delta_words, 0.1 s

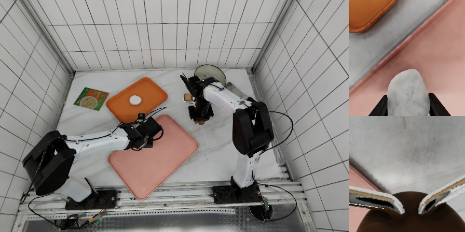R 126 758 428, 2 100 -4, 99 -1 13, 23. L -138 792 345, -5 91 41, 100 4 2, 47. Camera 847, 1 86 52, 100 -1 0

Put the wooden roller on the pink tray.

R left 34 up 12 near 28 tipaway 2 ccw 13 tipleft 1 close 13 L left 10 up 15 away 37 tipaway 3 cw 6 tipright 2 close 11
